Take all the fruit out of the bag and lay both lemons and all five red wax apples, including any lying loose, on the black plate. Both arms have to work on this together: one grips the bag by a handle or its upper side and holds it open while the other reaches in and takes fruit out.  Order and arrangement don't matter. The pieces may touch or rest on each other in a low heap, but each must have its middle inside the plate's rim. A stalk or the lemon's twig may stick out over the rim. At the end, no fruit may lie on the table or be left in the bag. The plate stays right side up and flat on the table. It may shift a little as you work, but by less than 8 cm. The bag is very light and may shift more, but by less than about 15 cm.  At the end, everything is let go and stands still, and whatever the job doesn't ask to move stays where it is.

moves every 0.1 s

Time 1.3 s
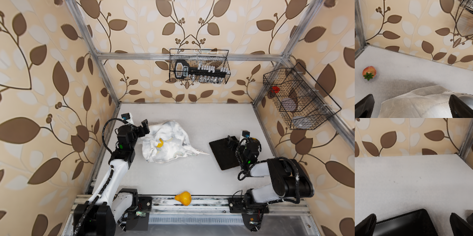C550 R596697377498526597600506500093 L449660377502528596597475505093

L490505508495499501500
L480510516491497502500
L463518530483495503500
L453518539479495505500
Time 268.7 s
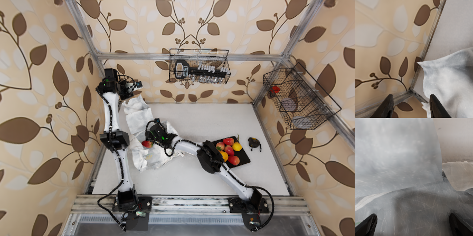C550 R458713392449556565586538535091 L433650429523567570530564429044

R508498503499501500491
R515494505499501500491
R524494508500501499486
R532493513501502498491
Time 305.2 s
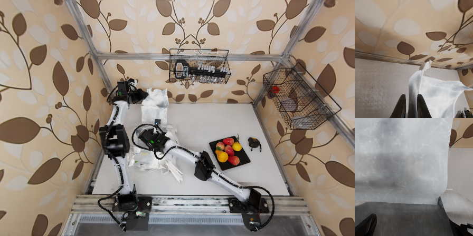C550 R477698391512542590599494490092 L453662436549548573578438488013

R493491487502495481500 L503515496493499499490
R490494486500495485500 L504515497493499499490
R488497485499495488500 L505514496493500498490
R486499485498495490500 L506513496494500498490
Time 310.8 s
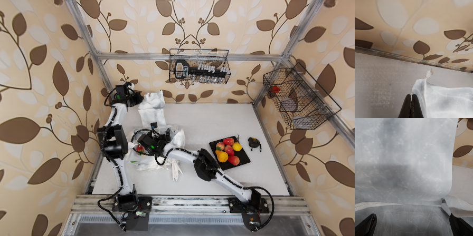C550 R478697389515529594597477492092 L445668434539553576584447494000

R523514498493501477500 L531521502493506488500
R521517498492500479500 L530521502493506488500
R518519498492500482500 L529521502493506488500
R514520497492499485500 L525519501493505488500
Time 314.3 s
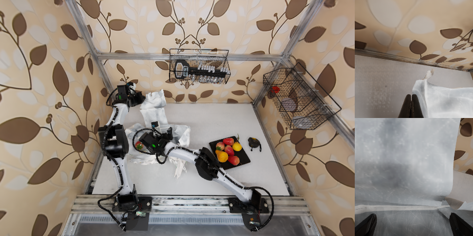C550 R482695389519528594594468491092 L448668435542551575583445491000

hold
hold
L501501500498499498500
L501501500498498497500
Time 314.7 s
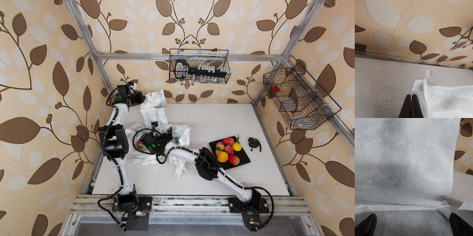C550 R482695390519528594594468491092 L448668435542551575585448488000

L501501500497498496500
L497493494497498496514
L494484489497497495509
L489471479497498495519
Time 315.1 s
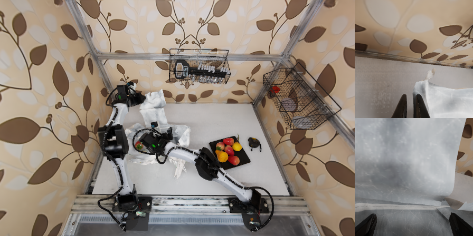C550 R482695389519529594593464492092 L448668434542552575585449488012

R499500501501501503500 L483458472498498495511
R499500502502501505500 L475450461502501498520
R499499505503503510500 L469443454506504501513
R495494510504500518500 L462443448512506506517
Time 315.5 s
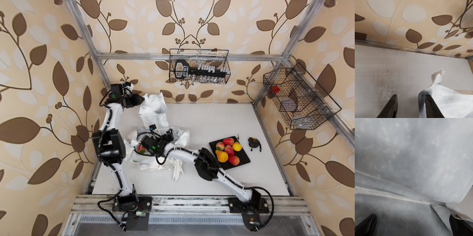C550 R483700387520533592586449500092 L447662423546556569584448486033

R491485514505497526500 L455441445517506509510
R489477517505495531500 L458448440520506511512
R485467520503491532500 L466452436523508512507
R482466522503490533500 L479459438523510511508
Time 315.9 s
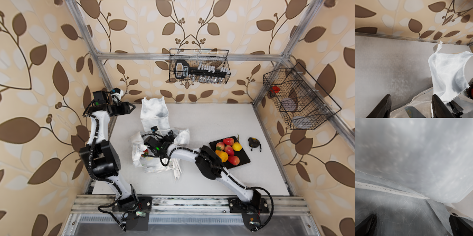C550 R483707388510540591586451512092 L435657399547556568587458475050

R481463523503490534500 L484462443523510511500
R480460522502490534500 L488465459522507509500
R480458522502490534500 L488467470519505507500
R480456522502490534500 L490467487517502505500
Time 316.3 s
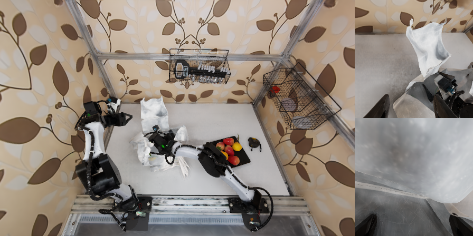C550 R481710389495548587586458528092 L434657384550554568587466463053

R480455523502491535500 L490466497515500503500
R480456523501491536500 L490467502513498501500
R479457523500491536500 L489466504512497501500
R479456523500491536500 L488466504512496501500
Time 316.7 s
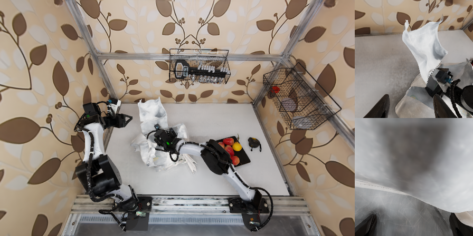C550 R480712392478554581584467544092 L434657383552553567586469459054

R479458523499491535500 L488466504511495500500
R480460523499491535500 L489467505511495501500
R480462522498492535500 L493472507510497501500
R482465523497492534500 L495481507507498501500
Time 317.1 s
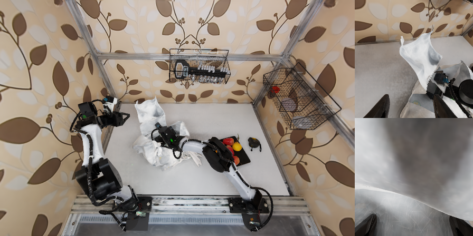C550 R475714393457557570576481562092 L432650383549548573587472459054

R485467525496493533500 L496490506504499501500
R486469526496495531500 L497498503
R487470526496496530500 L498500502
R488469524498501527500 L499502501
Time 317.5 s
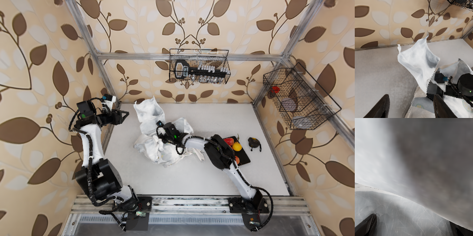C550 R473715394442557558567493574092 L432648384549546574587474459054

R490468523500505525500 L499502500
R492468523501508522500 L499503500
R494467523501510521500 L499503500
R494467523501510521500 L499503500
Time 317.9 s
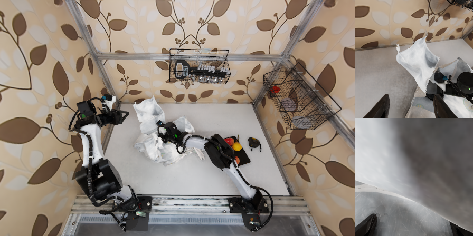C550 R472715394439557555565496576092 L432647384549546575587474459054

R494467523501511521500 L499503500
R494467523501511521500 L499503500
R494468522501511520500 L499502500
R494468520502510519500 L499502500
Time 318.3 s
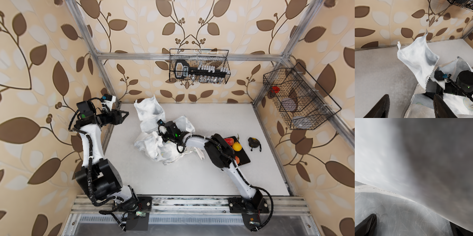C550 R473715396439556556567499574092 L431647384549546575587474459054

R493469517502508518500 L500502500
R491471513503507516500 L500503500
R491473510503505515500 L500503500
R490475508504504513500 L500503500
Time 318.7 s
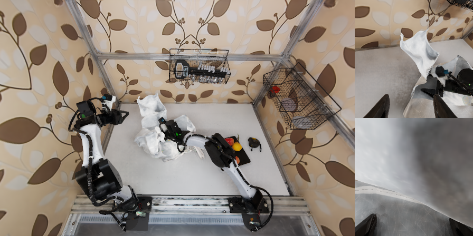C550 R473713398438553558570503571092 L431647384549546575587474459054

R491478506504503510500 L500503500
R492481504504501508500 L500502500
R493485502504500506500
R495490501503499504500
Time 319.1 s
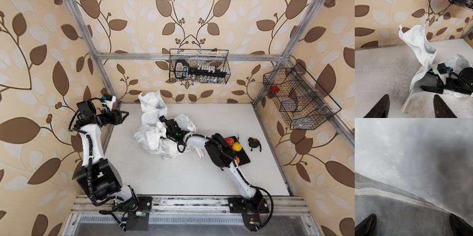C550 R472709400437547562573507568092 L431648384549546574587473459054

R496493500502499502500
R498496499
R499498498
R499499498
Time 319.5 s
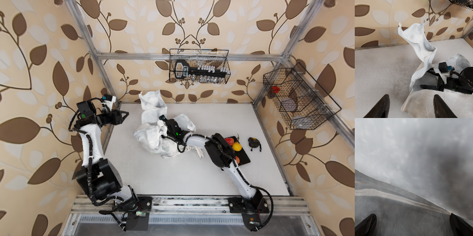C550 R472707401436545563573508568092 L431648384549546574587473459054

hold
hold
hold
hold
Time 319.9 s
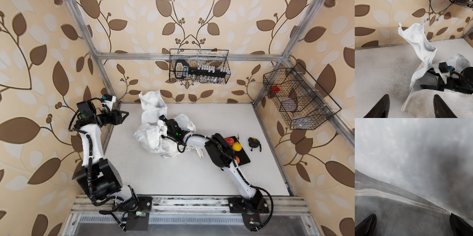C550 R472707401436545563573508568092 L431648384548546574587474459054

hold
R501500499502499496500
R502500500505500493500
R502500500508500490500
R502500500510501486500
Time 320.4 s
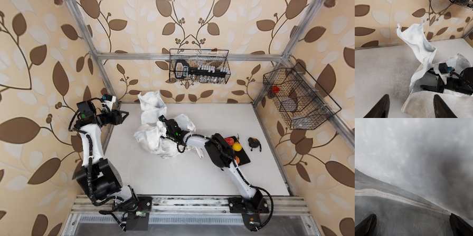C550 R471708401437545563572505569092 L431648384548546574587474459054

R502499500512502484500
R502498500513503483500
R502497501512504484500
R502496502512505484500
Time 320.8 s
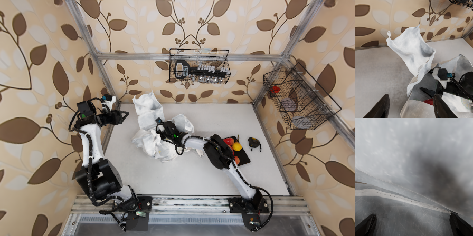C550 R470707399440545566571490570092 L431648384548546574587474459054

R502496503510505486500
R501498502508505487500
R501501500505505490500
R501504499502505491500
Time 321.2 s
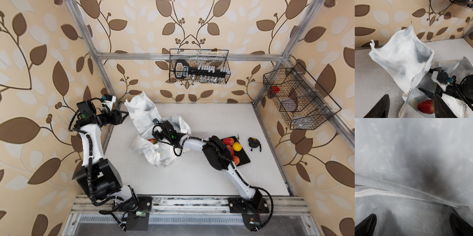C550 R468705399444542571570478568092 L431648384548546574587474459054

R502506498500505492500
R502506499500505493500
R505507499499504493500
R506508500499504493500
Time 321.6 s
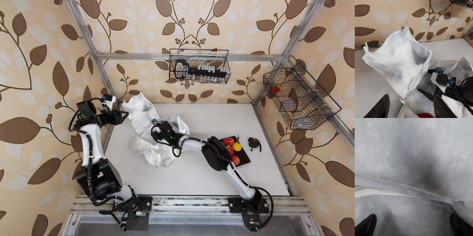C550 R467704399445541572570477567092 L431648384548546574587474459054

R507508500498504493500
R507508500498504493500
R507508500498504493500
R506508499498503494500
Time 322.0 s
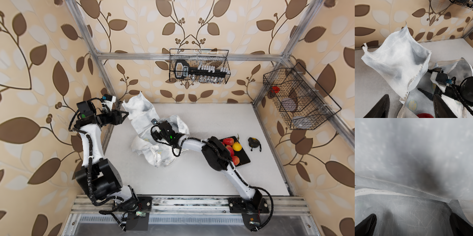C550 R467704399446542573571476566092 L431648384548546574587474459054

R505508498498502494500
R504508498499501496500
R502505499
R501503500
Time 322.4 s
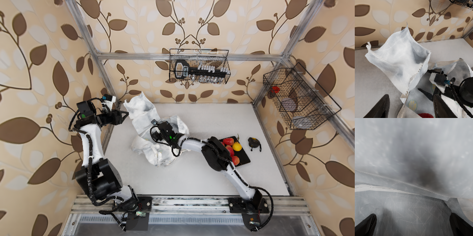C550 R468706399450545574571473565092 L431648384548546574587474459054

hold
hold
hold
hold
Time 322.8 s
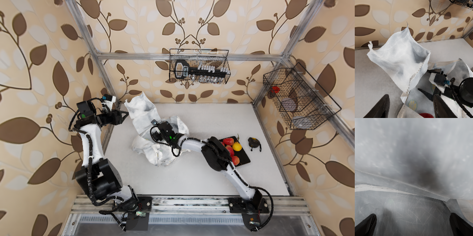C550 R469706399450545574571473565092 L431648384548546574588474459054

L503510492501504501500
L506519484503508502500
R500500500500498500500 L510533475504513503500
R500500501500497500500 L515539468505517504500
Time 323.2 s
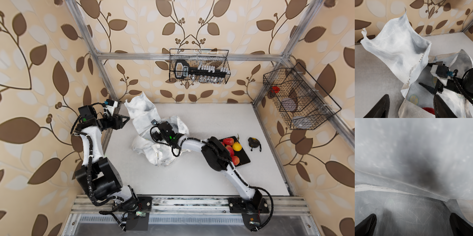C550 R468706399450545574571473565092 L431657380552548571586475455054

R501500503500494500500 L517534474507515504500
R501500504500491501500 L518531481508512503500
R501499505500489501500 L515526490507508502500
R503498507500488501500 L511520497508506501500
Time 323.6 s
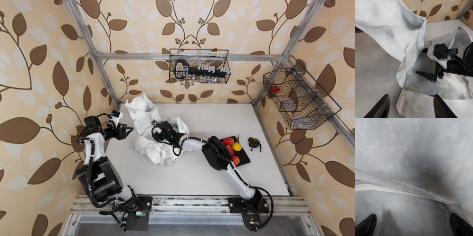C550 R468708399444546569565473571092 L435670374557549566582477447054

R502496507500486501500 L507507500508504501500
R500495504500485501500 L507499501507503500500
R499495502501486501500 L507495500506503499500
R497495500501487501500 L508494499504503499500
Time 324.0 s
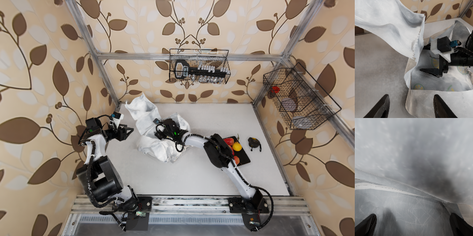C550 R470708401437547562557474578092 L434672375556548568582481446054

R497494499501490502500 L508496497503503498500
R497494500501492502500 L508496496502503498500
R497494500501495502500 L507496496502502498500
R498494501501497502500 L505496497
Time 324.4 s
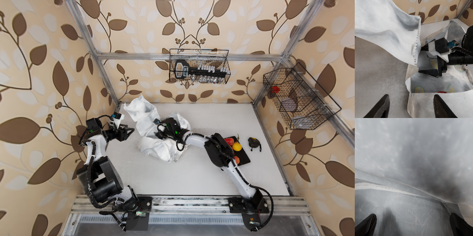C550 R469708400433547557551474582092 L436671375558546567581481444054

R499494502 L503497498
R499494502
R500495502
R500495502
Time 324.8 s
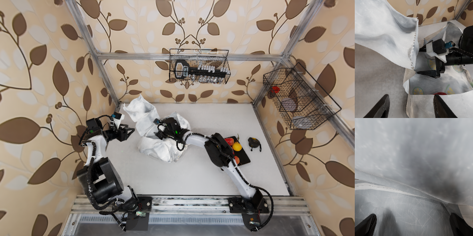C550 R469707400431546556550474583092 L437671374558545567580481443054

R500496502
R500497501
R500498500
R500498500
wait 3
L501511504500501501500
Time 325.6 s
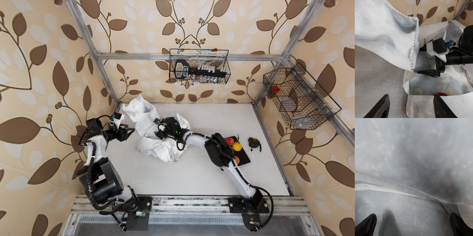C550 R469707401431545556550474582092 L437671374558545567580481443054

L502520508501502502500
L504531512502503503500
L503537516502503504500
L505534519502502504496
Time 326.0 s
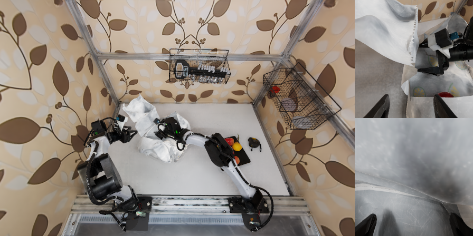C550 R469707401431545556550474582092 L439678376560545566578481441054

L505527522503501505500
L507520523503500505500
L506518523502498504500
L505517521500497503500
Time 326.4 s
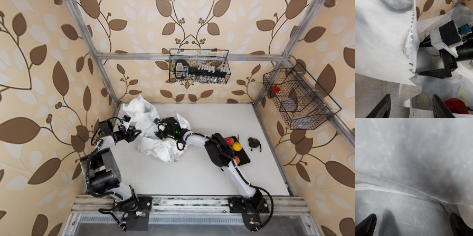C550 R469707401431545556550474582092 L444685381562545564576485437050

L505516520499496502500
L500512515499496502460
L497509511499496502460
L494507507499496502468
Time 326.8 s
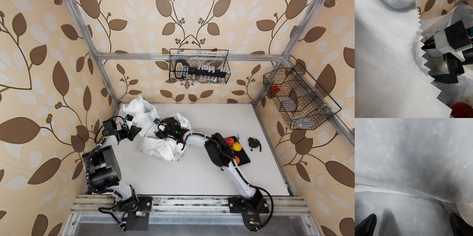C550 R469707401431545556550474583092 L445686385561545566577487438010

L495508505498497501488
L498508503497498499492
L501508500496500497493
R500498501 L501506499497500498493
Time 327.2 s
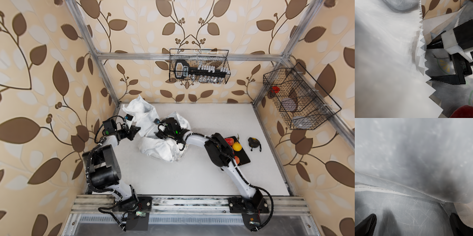C550 R469707401431546556550474583092 L444687386558546567579488440007

R500497501 L501503499498500499493
R499496501 L501501499
R499497501
R499496501
R499496501
R499497501
R499497501
R499497501
R499497501
R499496501
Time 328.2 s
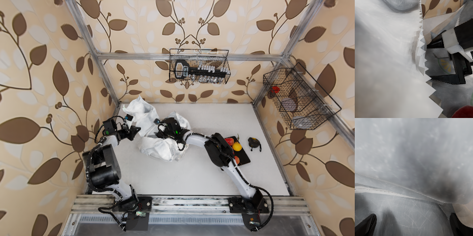C550 R469708401431546556550474583092 L444688386559546567579487440007

R499496501
R499496501
R499496501
R499496501
